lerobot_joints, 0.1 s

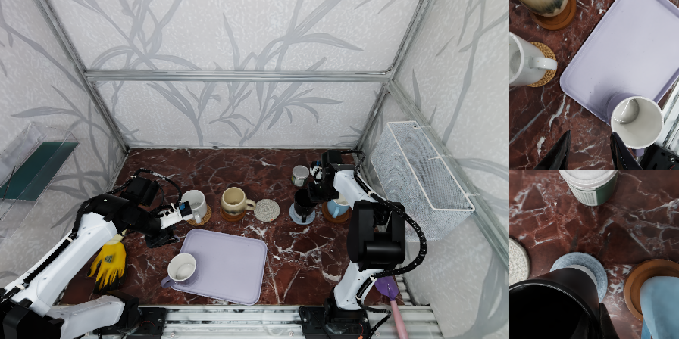R joints -1 102 74 -44 -6 -7, 391 -295 97, 30 11 -95, 13 -99 -7, 8. L joints -17 67 58 -65 17 44, 208 185 171, 16 -36 -92, -90 -43 1, 39. Camera -124 -62 877, 64 0 -77, 0 -100 0
{"right_j1.pos": -0.8, "right_j2.pos": 102.1, "right_j3.pos": 73.9, "right_j4.pos": -44.4, "right_j5.pos": -6.1, "right_j6.pos": -7.2, "right_grip.pos": 8, "left_j1.pos": -17.5, "left_j2.pos": 66.8, "left_j3.pos": 58.2, "left_j4.pos": -64.8, "left_j5.pos": 16.7, "left_j6.pos": 44.4, "left_grip.pos": 42}

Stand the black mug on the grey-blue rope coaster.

{"right_j1.pos": -0.8, "right_j2.pos": 102.4, "right_j3.pos": 73.9, "right_j4.pos": -45.0, "right_j5.pos": -6.2, "right_j6.pos": -7.3, "right_grip.pos": 0, "left_j1.pos": -17.5, "left_j2.pos": 66.8, "left_j3.pos": 58.2, "left_j4.pos": -64.8, "left_j5.pos": 16.7, "left_j6.pos": 44.4, "left_grip.pos": 42}
